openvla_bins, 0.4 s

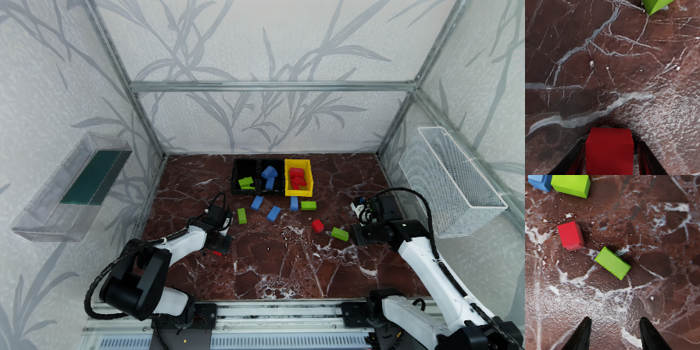R 330 201 800, -9 26 96, 98 -17 14, 41. L -158 270 900, 9 42 90, 94 26 -22, 46. Camera 884, 0 -64 -77

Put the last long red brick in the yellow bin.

128 128 128 128 128 128 112 127 131 129 127 128 129 53
